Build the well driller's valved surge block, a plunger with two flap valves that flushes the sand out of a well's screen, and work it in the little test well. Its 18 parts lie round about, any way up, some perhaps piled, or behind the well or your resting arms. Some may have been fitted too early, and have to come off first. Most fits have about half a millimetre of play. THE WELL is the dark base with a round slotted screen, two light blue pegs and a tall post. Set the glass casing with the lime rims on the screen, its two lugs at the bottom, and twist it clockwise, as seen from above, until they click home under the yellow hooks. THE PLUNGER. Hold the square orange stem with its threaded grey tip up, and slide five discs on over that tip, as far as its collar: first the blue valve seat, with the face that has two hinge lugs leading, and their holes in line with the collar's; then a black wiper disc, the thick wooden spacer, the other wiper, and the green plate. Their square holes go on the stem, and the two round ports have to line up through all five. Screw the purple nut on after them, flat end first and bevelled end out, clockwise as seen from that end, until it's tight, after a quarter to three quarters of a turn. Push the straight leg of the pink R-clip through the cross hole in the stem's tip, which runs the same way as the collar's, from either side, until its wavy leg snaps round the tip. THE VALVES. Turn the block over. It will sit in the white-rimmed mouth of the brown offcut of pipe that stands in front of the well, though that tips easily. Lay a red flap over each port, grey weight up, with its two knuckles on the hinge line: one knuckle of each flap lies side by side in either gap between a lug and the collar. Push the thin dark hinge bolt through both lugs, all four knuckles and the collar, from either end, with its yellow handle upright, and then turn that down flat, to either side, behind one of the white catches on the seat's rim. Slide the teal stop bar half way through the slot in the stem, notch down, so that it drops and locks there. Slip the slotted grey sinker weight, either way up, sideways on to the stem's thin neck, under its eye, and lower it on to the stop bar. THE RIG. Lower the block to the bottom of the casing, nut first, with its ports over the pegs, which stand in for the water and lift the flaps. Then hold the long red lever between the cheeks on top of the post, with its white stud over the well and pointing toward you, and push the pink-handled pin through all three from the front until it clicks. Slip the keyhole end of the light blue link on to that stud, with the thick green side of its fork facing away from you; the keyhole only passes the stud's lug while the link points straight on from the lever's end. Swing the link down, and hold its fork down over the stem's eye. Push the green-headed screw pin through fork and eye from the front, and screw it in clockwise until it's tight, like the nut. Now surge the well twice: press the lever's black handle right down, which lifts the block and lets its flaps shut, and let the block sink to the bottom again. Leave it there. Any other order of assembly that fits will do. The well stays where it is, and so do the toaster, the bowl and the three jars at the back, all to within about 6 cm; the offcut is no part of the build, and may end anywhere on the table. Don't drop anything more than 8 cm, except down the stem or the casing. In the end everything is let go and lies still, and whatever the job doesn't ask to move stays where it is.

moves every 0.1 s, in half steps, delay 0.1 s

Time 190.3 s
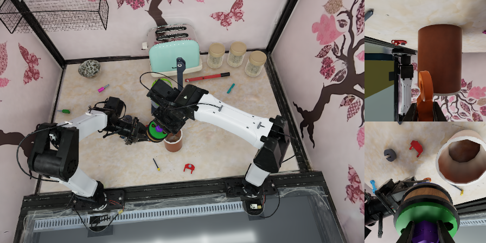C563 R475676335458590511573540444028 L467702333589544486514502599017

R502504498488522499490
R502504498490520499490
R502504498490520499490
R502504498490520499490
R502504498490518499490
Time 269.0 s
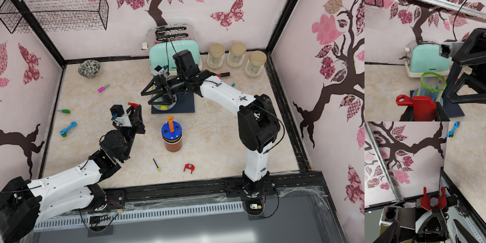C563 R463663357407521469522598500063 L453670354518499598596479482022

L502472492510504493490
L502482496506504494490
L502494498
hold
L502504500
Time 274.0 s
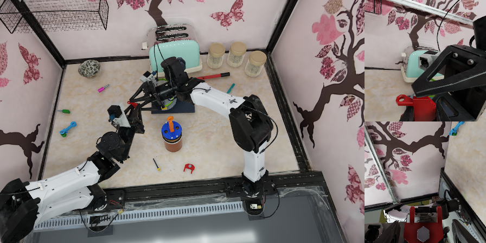C563 R453666352407520468521598503063 L454666354520494598595476479022

R498498504498502502460
R498498502500502502460
R500498502500502500460
R500500500500502500460
R500500500500500500460
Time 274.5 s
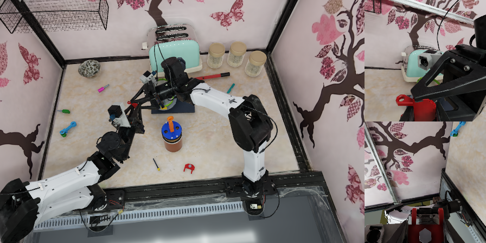C563 R453666353407519468520598502042 L454667354521495598595477479022

R500498500500500500460
L500496498
L500496500
L498496500
L498496500
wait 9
L500496500502500500514
L500496500502500500513
L500496500500500500512
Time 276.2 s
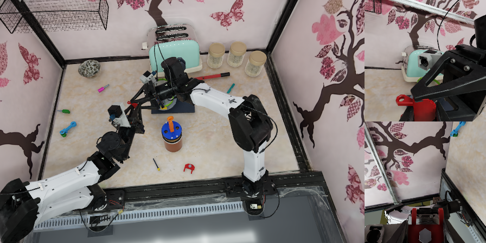C563 R453666353407520469520598502042 L454666354521494598595476479028

L500504500
L498504500
L498504500
L491512483496496504500
L486516471494494506500
L480522463494492506500
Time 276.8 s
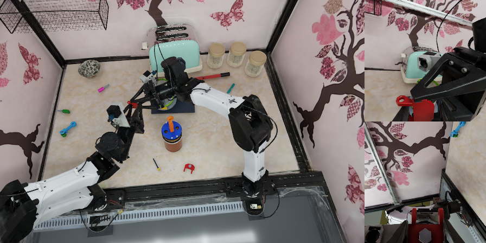C563 R452665353407520469520598502042 L454665353521493598595476478034

L482528473494492508500
L487544479489494511500
L495552482487496515500
L497548480489500513500
L497542480489500513500
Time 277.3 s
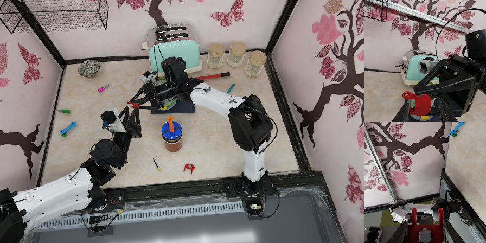C563 R453666353407520469521598501042 L452662347519490598594472479034

L497542482491500514500
L501544482491502514500
L501546482491502514500
L501546488489500515500
L500544494489500515500
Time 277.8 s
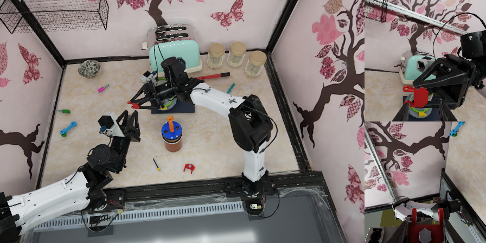C563 R453666353407520469521598501042 L452661343520488597593471477034

L500544498489498517500
L500544500491498516500
L502542500491500516500
L502540500491500516500
L502534500491500514500
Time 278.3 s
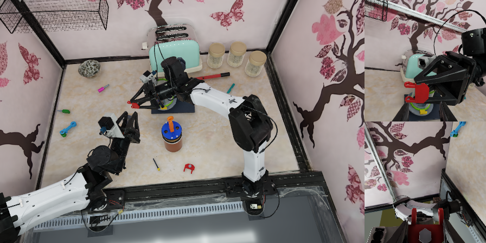C563 R453665353407520469520598502042 L451662343520490598594472478034

L502526500493500510500
L502516500498500506500
L500508500
hold
L500494500
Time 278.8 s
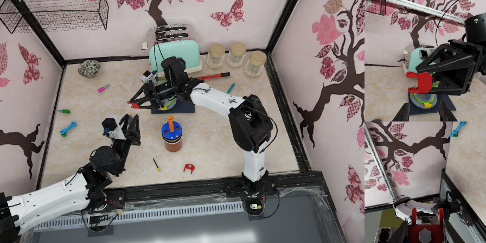C563 R453665353407520469520598502042 L451666342520494598595477479034

L500494500
L500494500
L500494500
L500494500
hold
hold
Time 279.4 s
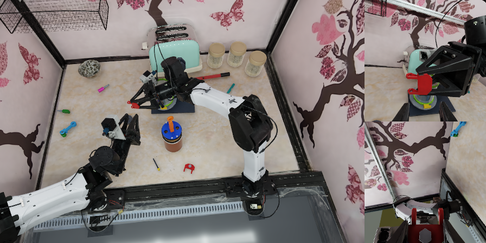C563 R453665353407519469520598502042 L451666342520493598595476479034

hold
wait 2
R526504503512500497490 L486516499486500507500
R552506507526498495490 L472532498471500514500
R576506502534496494490 L468540496465500518500
R592496499541494492490 L468532494465502514500
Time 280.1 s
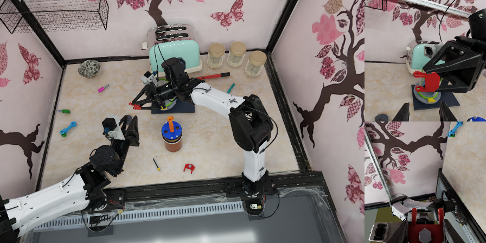C563 R455668353408523469521597508042 L449668342519500598596479481034

R597484492548490497490 L478542491463506516500
R595480483552488497490 L478552491459506518500
R596480475552484499490 L467540488455506511500
R596482469552482499490 L455526485450506505500
R598486464550480499490 L445516483446504501500
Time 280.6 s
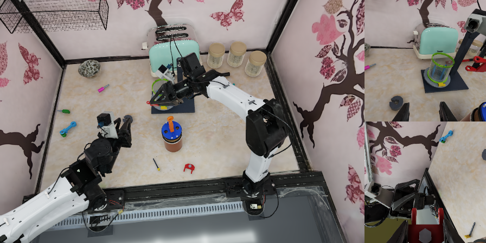C563 R472665353409532472520590538042 L442672342518520596597483486034

R597486455550478499490 L445520477442506501500
R597484447548478499490 L443530473440506503500
R596482441546476499490 L441538473438506506500
R571488450532482498490 L465536474450508505500
R557490455524484497490 L466532472452508505500
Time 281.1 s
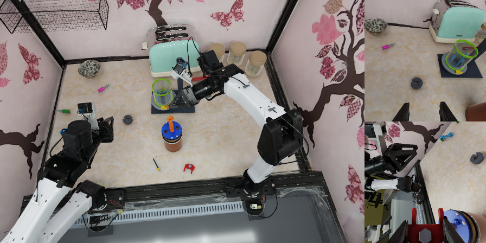C563 R489662347412538473512574567042 L426672342510547588598481499034

R546494459520486499490 L460526472452508507500
R548492459520486499490 L433514476447500509500
R552486461522488499490 L429512478445500511500
R548482459524486501490 L437516474443504511500
R544484458524486501490 L440520468443506509500
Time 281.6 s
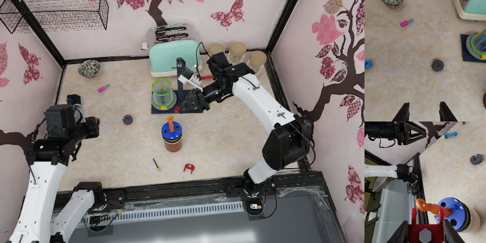C563 R497660342413541472503561579042 L412675341502572570599488510034

R540486458522486501490 L439512476449506509500
R540488458522486501490 L435504486453504509500
R536494464522486501490 L461500488470506506500
R534500468522486501490 L485494485482506503500
R530502472522486501490 L501496478490506499500
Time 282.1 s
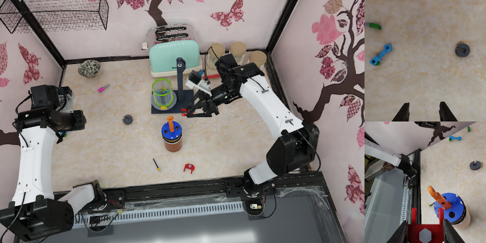C563 R502658338414542472493545589042 L399678342496588547599498512034

R528504474522486501490 L503494480494502500500
R523516477528482504490 L501492486
R521532481534478504490 L501490488
R510542495534480504490 L501490490
R499546510534482504490 L500492494
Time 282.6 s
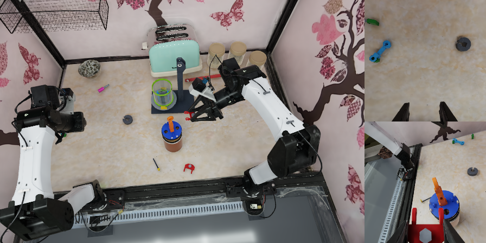C563 R505662336415544471481526595042 L399678340497590544599498510034

R491546524534484504490 L500496496
R484550529532486504490
R480562527528486502490
R477564521524484501490
R477560517522486501490
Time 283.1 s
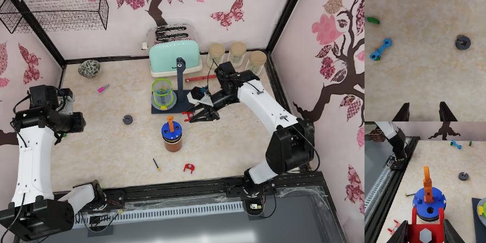C563 R503671341416547473471503596042 L399678339497590543599498511034

R481552515518488501490
R489538509512492499490
R488528499502496496490
R489524489494498496490
R489524481488500493490
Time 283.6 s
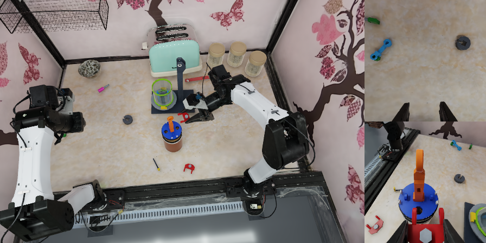C563 R499679344417548473464490593042 L399678339497590544599498511034

R491520481484502491490
R493518484484502491490
R493516484484502491490
R495518484482504491490
R499516486482504491490
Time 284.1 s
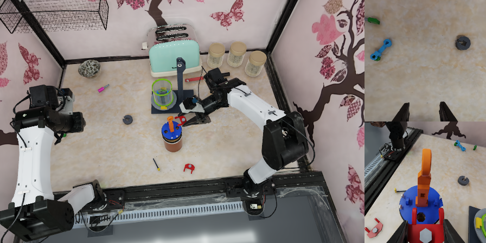C563 R497681341417548471462491592042 L399678339497590544599498511034

R501512490484504491490
R502510492486504491490
R504510492486504491490
R504510492486504491490
R505510490486504493490
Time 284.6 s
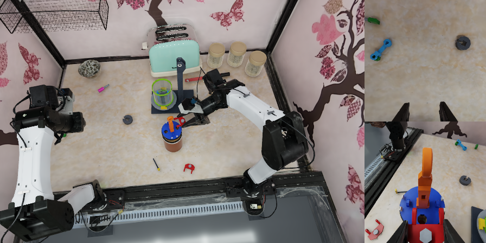C563 R496682341417548470463493592042 L399678339497590544599498511034

R505508490486502493490
R505508490490502493490
R502506494492500496490
hold
hold
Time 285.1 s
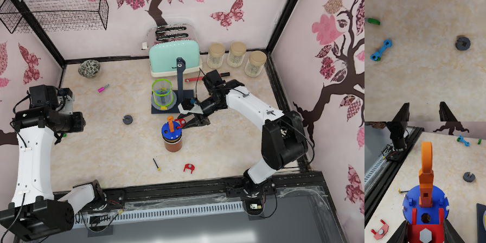C563 R497683340419549469464498593042 L399677339497590544599498511034

hold
R500494502
R500494502
R498494502
R498494504
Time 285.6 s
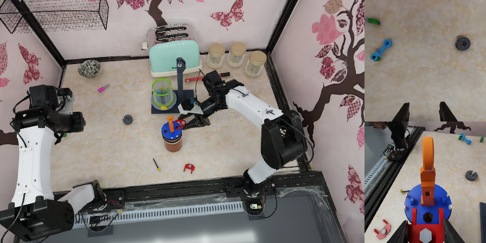C563 R497683340419549468464500593042 L399677339497590544599498511034

R498494504
R498494504
R498494502
R500496502
hold
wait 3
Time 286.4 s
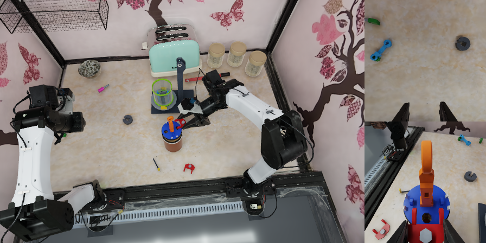C563 R496683340419549468463499593042 L399677339497590544599498511034

hold
R496500498
R490500495
R486500493
R482502493
R484504493
R484506495
R486508493
R486512493
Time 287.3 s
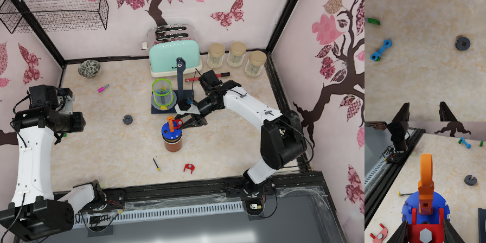C563 R493682339419548468462498593042 L399677339497590544599498511034

R490518491
R494522492
R498520494
R500514496
R502510498
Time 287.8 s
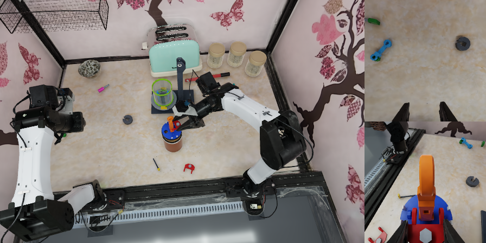C563 R491684338418548468462498593042 L399677339497590544599498511034

R502510496
R502508496
R500502496
hold
R500496500
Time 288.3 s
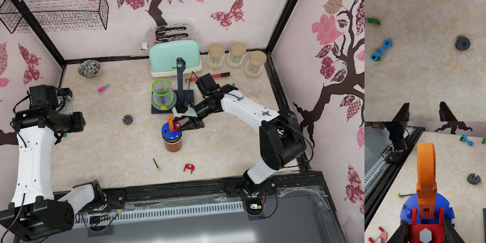C563 R492686338419549468463500593042 L399677339497590544599498511034

hold
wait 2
R502504500
R502506500
R502510500
R500512502
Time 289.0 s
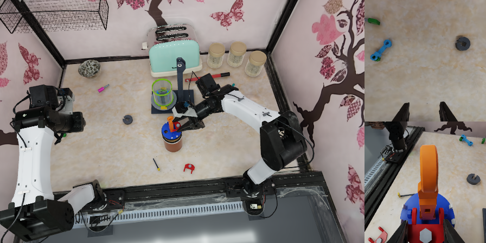C563 R492685338419549468463500593042 L399677339497590544599498511034

R500512502
R498512504
R498514504
R498516504
R498514504
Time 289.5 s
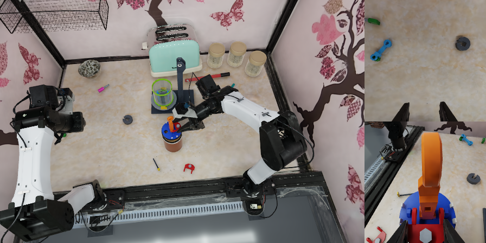C563 R492687338419549469463498593042 L399677339497590544599498511034

R498512504
R498510504
R498512502
R500512502
R500512502
